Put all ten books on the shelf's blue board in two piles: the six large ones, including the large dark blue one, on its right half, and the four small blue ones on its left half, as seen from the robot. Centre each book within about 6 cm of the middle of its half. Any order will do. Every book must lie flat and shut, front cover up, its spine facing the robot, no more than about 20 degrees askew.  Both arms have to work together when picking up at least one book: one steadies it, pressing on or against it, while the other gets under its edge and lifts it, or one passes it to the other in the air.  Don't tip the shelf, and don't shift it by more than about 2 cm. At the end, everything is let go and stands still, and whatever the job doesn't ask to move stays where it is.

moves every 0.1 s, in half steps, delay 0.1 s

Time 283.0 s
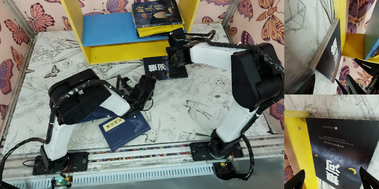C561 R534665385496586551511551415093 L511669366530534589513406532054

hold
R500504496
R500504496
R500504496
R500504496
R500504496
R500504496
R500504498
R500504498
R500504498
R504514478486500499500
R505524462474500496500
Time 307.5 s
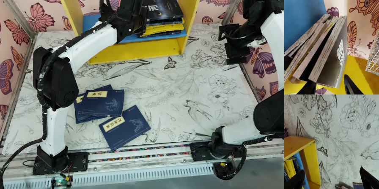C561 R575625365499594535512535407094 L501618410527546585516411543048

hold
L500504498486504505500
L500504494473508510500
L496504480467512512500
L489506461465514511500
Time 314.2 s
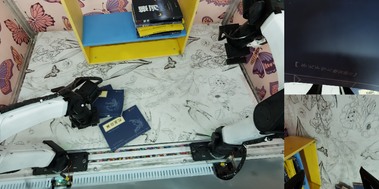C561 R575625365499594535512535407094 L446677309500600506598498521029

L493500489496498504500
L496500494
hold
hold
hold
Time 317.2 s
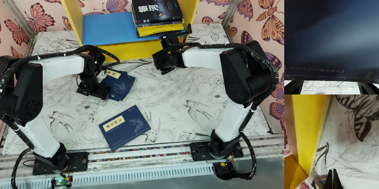C561 R512669386467579551542561433001 L448677343500600500596500471092

R440510550521488508500 L553496570506466496500
R459488543519492507500 L555496574506456496500
R477474534518496507500 L553496574506448496500
R484476529514496505500 L547498568506444496500
R486482525512496505500 L534498557504450498500
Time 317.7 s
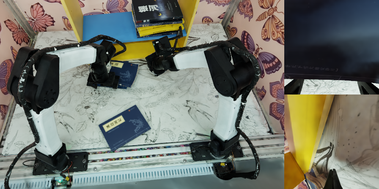C561 R505673389463576554543565438000 L458677356500600502600500495092

R486484523510496503500 L526500554504456498500
R489488519508498503500 L517502545506470498500
R495496512 L511504539508480497500
R500504504 L504486524526488500500
R502508500 L499468516544494501500
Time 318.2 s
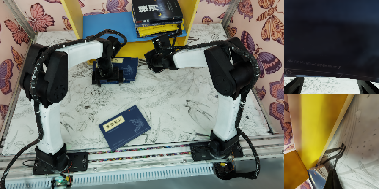C561 R503670392461572557543569442000 L461677359498600499599502510092

R502504500 L478458528560496502500
L463446545566498503500
L475454560554500500500
L477462564550502502500
L475470560544504501500
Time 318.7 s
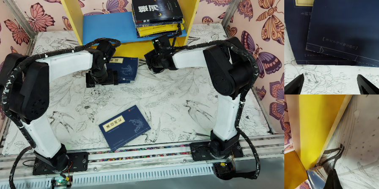C561 R503671392461573556543569441000 L455672358495597524599502513092

L470470550542504501500
L474464550540504501500
L488464549534504499500
L499470542530462480500
L505474535525422462500
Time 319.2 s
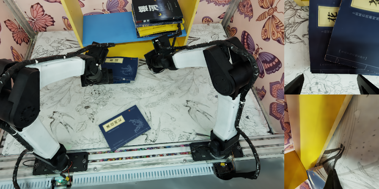C561 R503671392461573556543569441000 L450671362493592538599501514092

L504478528522388446500
L504478526523370436500
L504478526523360432500
L504478526523356430500
L504478524523354428500
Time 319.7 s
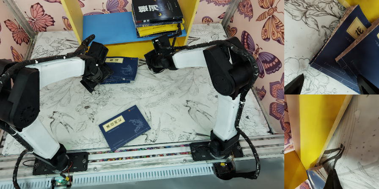C561 R503671392461573556543569442000 L449671364492591540558472577092

L504478524521352427500
L504486526520392445500
L502490528517434465500
L502496530513466481500
L500502528511482489500
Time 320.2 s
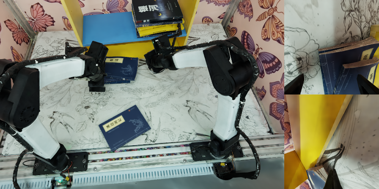C561 R503671392461573556543569442000 L449670365491591540497459591092

L500510526509492493500
L500514524506496496500
L502512520
L503506516
L503500516506500496500
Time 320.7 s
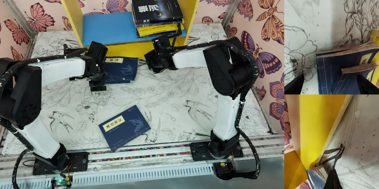C561 R503671392461573556543569441000 L448671367491591541491458590092

L503500516506500496500
L503500516506500498500
L503500512
L501502508
L502500506
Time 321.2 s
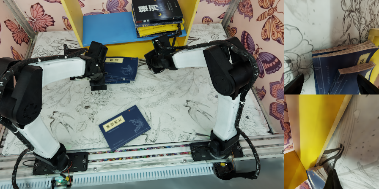C561 R503671392461573556543569441000 L449671368492590543490456589092

hold
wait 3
L499498508
L499500518
L502498526
L504496530
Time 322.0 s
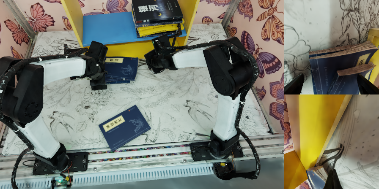C561 R503671392461573556543569441000 L449672370492590543489456589092

R483516515 L508498525
R468532530 L513498519
R458534525 L515496519
R453532507 L518496523
R450516492 L524496526
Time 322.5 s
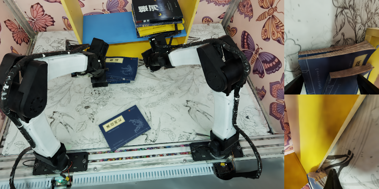C561 R498675396460573555543568441000 L449672373490591541489458590092

R450504496 L526494530506502496500
R454506497 L524494532508500497500
R458514493 L522494530510500497500
R459520491 L522492530512502495500
R457522489498504496500 L522492530512500495500
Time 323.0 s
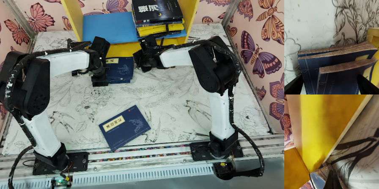C561 R489673395458571556542570443000 L449672373489592538490461591092

R473520492 L522492530512500495500
R488520493498504496500 L522492530512500495500
R520514473498504496523 L520492530513500493500
R542506453500504496523 L520494530513500493500
R555500434500504496516 L518494527511500493500
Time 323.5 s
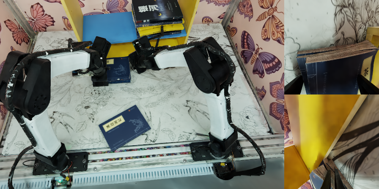C561 R486676391459573555543568441022 L450672373489592538491461591092

R537468435514512503512 L518494527511500493500
R517460435522520506512 L518494527511500493500
R480452444533528513514 L516492527513500493500
R459448455541536517508 L518492527513500493500
R454442466545542521512 L516492527513500493500
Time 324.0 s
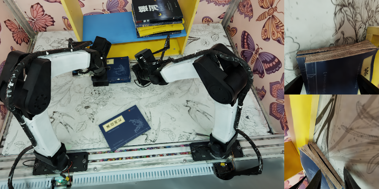C561 R488673377462569561539572443039 L450672373489592538491461591092

R460440471547548522508 L516492527513500493500
R466440473546552524512 L516494527513500493500
R468444476544552523508 L516494527513500493500
R487466487535542519500 L516494527511500493500
R494484496531540514506 L516494527511500493500
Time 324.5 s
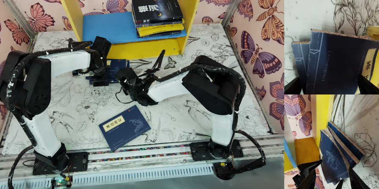C561 R475663367469547582520588457056 L450672373489592538491461591092

R496488500529538514506 L516492527513500493500
R498492500523532510500 L514494525511500493500
R500504498518524507500 L512494525511500493500
R510512505512518505500 L512494525511500493500
R513522511508514503500 L512494523510500495500
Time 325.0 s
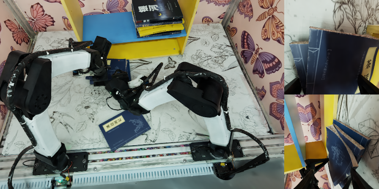C561 R472662366478535591508594466061 L450672373489592539491460591092

R512524507506512500500 L512494523510500495500
R512530505504510496500 L510494523510500495500
R512536503502508494500 L510494523510500495500
R512542501501506492500 L510494523510500495500
R514546499501506490500 L510494523510500495500
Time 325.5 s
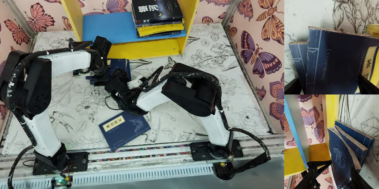C561 R472661368481530594501595470061 L451672374490592539491460591092

R514546497499504490500 L510494523510500495500
R516546497497504488500 L510494523510500495500
R516546495495502486500 L510494523510500495500
R517546493495502484500 L510494523510500495500
R517546493495502484500 L510494523510500495500
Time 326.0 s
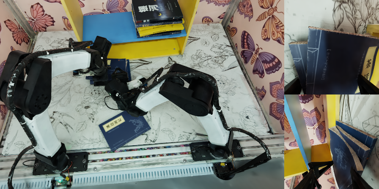C561 R471661368481528594499596472061 L451672374490592539491460591092

R516546495495502484500 L510494523510500495500
R517546493495502484500 L510494523510500495500
R517546493493500483500 L510494523510500495500
R515544493493498483500 L510494523510500495500
R515544493491498483500 L510494523510500495500
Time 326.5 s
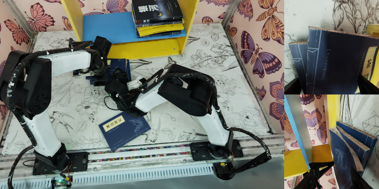C561 R472661368482526595497596473061 L451672374490592539491460591092

R513544493493498483500 L510494523510500495500
R513544491493498483500 L510494523510500495500
R513542491493498483500 L510494523510500495500
R513540493491496483500 L510494523510500495500
R513542493491496483500 L510494523510500495500
R513542491491496483500 L510494523510500495500
R511542491491496483500 L510494523510500495500
R511542491491496483500 L510494523510500495500
R511540491491496483500 L510494523510500495500
R511542491491496483500 L510494523510500495500
R513540491491496483500 L510494523510500495500
R511540491491496483500 L510494523510500495500
R500500500500500500500 L500500500500500500500
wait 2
R500504500
R499504486497498492500 L500498506504500498500
R498502474493496487500 L499498512506500496500
R500512474491496483500 L499496516508500497500
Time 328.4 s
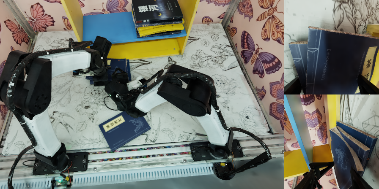C561 R472661368483526595497596473061 L451672374490592539491460591092

R498518474491496485500 L501496518510502495500
R498524474491494485500 L502494520512502495500
R498524476493494487500 L502494520512502495500
R498528478493494487500 L502494520512502495500
R498534478493494487500 L502494520510502495500
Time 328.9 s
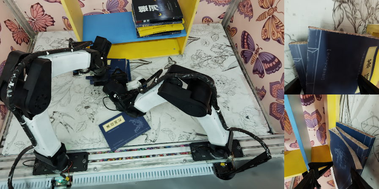C561 R472661368485527595500596473061 L451672374490591539491460591092

R498540480493494489500 L501494520510502495500
R498546480493492489500 L501494520510502495500
R498546480493492489500 L502494520510502495500
R497546482491492487500 L502494520510502495500
R497546482491492487500 L501494520510500495500
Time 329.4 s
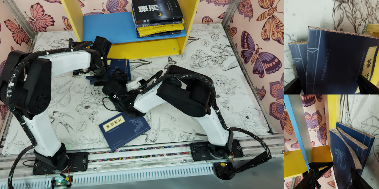C561 R472661368486526596499596474061 L451672374490592539491460591092

R497546482491490487500 L502494520510500495500
R497546482491490487500 L502494520510500495500
R497546482489490487500 L502494520510500495500
R497546482489490487500 L501494520510500495500
R497546482489490487500 L501494520510500495500
R497546482489490487500 L501494520510500495500
R497546482489490487500 L501494520510500495500
R497546482489490487500 L501494520510500495500
R497546482489490487500 L502494520510500495500
R497546482489490487500 L502494520510500495500
R497546482489490487500 L501494520510500495500
R500500500500500500500 L500500500500500500500
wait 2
R498504498
R498494496
R498482494498498498500
R499484488496496494500
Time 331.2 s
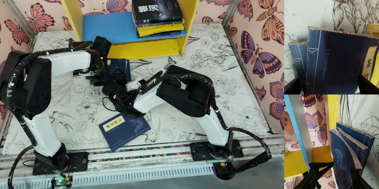C561 R472661368486526596499597474061 L451672374490592539491460591092

R499484482494494494500
R500486476492492493500
R500486472492492493500
R498486468494490494500
R500488468494490496500
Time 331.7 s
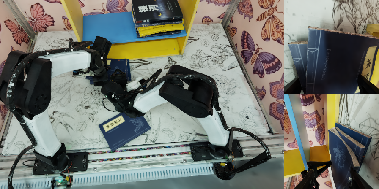C561 R472662366486529595504596471061 L451672374490592539491460591092

R500486474496492498500
R497472486500496506500
R488450497505500516500
R488442501507500519500
R486440501508500521500
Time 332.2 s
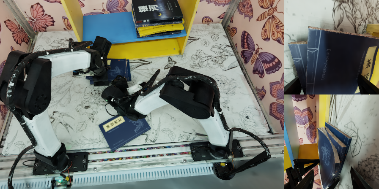C561 R474668362486537592515593465061 L451672374490592539491460591092

R486438501508500521500
R486438503508502521500
R488448501509502519500
R492468501505502512500
R498488502504502506500
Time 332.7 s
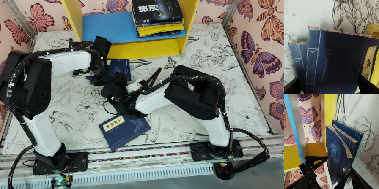C561 R472661362483533593508594468061 L451672374490592539491460591092

R502498504
R504498502
R504500502
R504502502
R504502502
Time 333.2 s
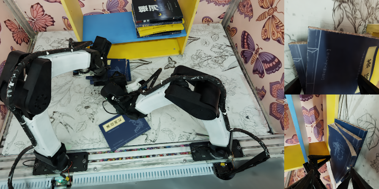C561 R471660362482532593506595469061 L451672374490592539491460591092

R504502502
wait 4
R502516502 L500498506502500498500
R502526502 L497498508504500498500
R502534500 L497498512506500498500
R502538500 L497498512506500498500
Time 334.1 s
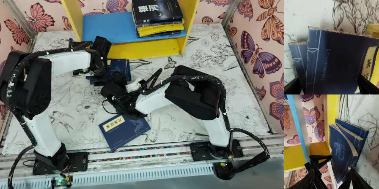C561 R471659362482530594504595470061 L451672374490592539491460591092

R504546498498500494500 L497496514506500496500
R506546500498500494500 L497496516508500497500
R506546500498500494500 L497496518508502497500
R506546500498500494500 L497496520510502497500
R504546498498500494500 L497496520510502495500
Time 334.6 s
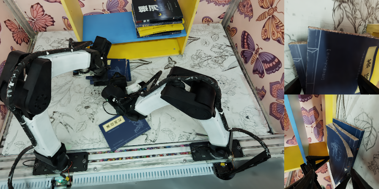C561 R471662362482530594504595470061 L451672374490592539491460591092

R506542498499500492500 L496494522510500495500
R506536498499500492500 L496496522510500495500
R506532498499500492500 L496494522512500497500
R506530498498500494500 L496494522512500497500
R506532498499500492500 L496494522512500497500
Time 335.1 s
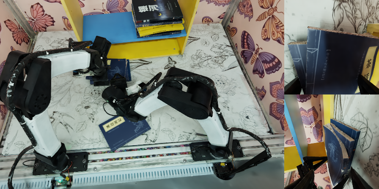C561 R471665363482530594503595470061 L451672374491592539491460591092

R506528498499500492500 L496494522512500497500
R504516500 L496494522512500497500
L496494522512500497500
L496494522512500497500
L496494522512500497500
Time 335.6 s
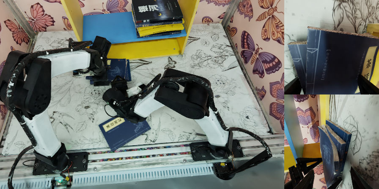C561 R472668362483531594507595470061 L451672374491592539491460591092

L496494522512500497500
L496494522512500497500
L496494522512500497500
L496494522512500497500
L496490524512500497500
L496486526512500497500
L496478528512500497500
L496472528512500497500
L496464528512500497500
L496458530512500497500
L496458530512500497500
L492458527512500499500
L492458527512500499500
L492458527512500499500
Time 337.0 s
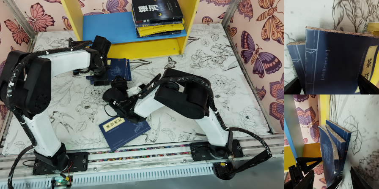C561 R472668362483531594507595470061 L451672374492592538491461592092

L492458527512500499500
L492458527512500499500
L494462526512500499500
L494464526514498501500
L494468526514498501500
L494468526514498501500
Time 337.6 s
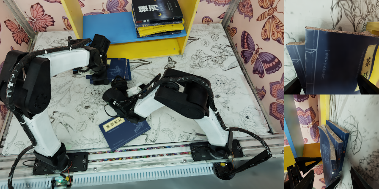C561 R472668362483531594507595470061 L451671374493593537491462592093

L494470524514498501500
L494474524514498501500
L494476524514496501500
L494478524514496501500
L494478524514496501500
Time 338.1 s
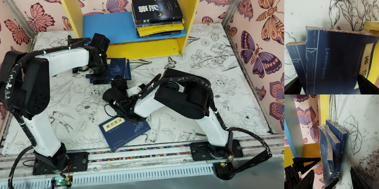C561 R472668362483531594507595470061 L451670374493592538492462592093

L494480524514496501500
L494480524514496501500
L494480524514496501500
L494480524514496501500
L494480524514496501500
L494480524514496501500
L494480524514496501500
L494480524514496501500
R498500506 L494476526514496501500
R497502512 L494474528514496501500
R495502514 L494472530514496501500
R493502518 L494466530514496501500
R490498521 L494464530514496501500
R487496519 L494464532514496499500
R487496515 L494466530514496499500
R487496509 L494472530516496499500
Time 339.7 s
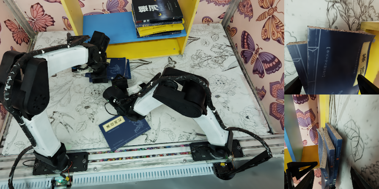C561 R472669365486531594507595470061 L451668374493593537492463592093

R488498503500494504500 L494476530516496499500
R486496503498494504500 L496480530514496501500
R488498503498494504500 L496482530514496501500
R488498503 L496482530514496501500
R490498503 L496484528514496501500
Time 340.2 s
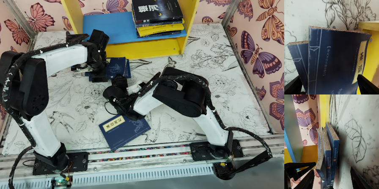C561 R472669366485531594507595470061 L451667374493593537492462592093

R492496501 L496484528514496501500
R494498500 L496484528514496501500
L496484528514496501500
L496484530514496501500
L496484528514496501500
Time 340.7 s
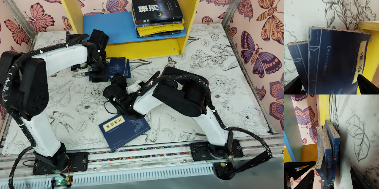C561 R471669366483532593506595469061 L451666374493593537492462592093

L496484528514496501500
L496484528516496499500
L496486528514496499500
L496486528514496501500
R497500520 L496486528514496501500
R493502538 L496486528514496501500
R490502553 L496486528514496501500
R492508556 L496486528514496501500
R488508551 L496486528514496501500
R486508549 L496486528514496499500
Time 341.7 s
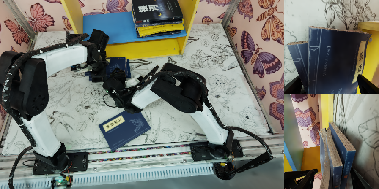C561 R469668376484531594505595470061 L451666374493593537492462592093

R488508531 L496486528514496499500
R495510514 L496486528514496501500
R498514500498498496472 L483482509514496501500
R498518496498498496472 L473478488514496501500
R501516492502498498460 L450470472514496501500
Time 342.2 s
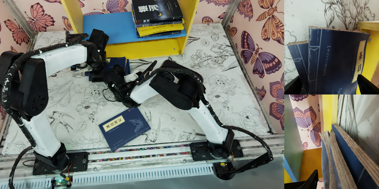C561 R468669380484531594505595470042 L451665374494592539492461592093

R501506490506500500465 L433478455508496503500
R507516488502500496470 L439496455498498506500
R511514487504500496470 L434500447491500507500
R511508483506500498470 L449526426477504506500
R509506483506500500490 L459552403466508503500
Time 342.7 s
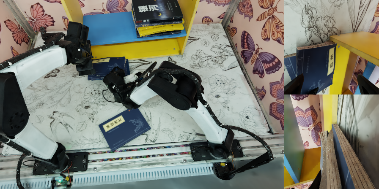C561 R468669380483528595504596473031 L436648377491581558486442580093

R507506484 L479566406462510503500
R505504486 L489570405460512501500
R505504486 L497574406456512499500
R505504486 L493578403456512497500
R505504488 L499576406456512495500
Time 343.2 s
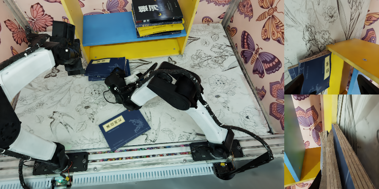C561 R468669379482526595503596474031 L429644374488579560487439578093

R505504490 L507578408456512495500
R502504494 L513580411456512495500
R502502496 L513582413456512493500
L513582413456510493500
L513580413456510493500
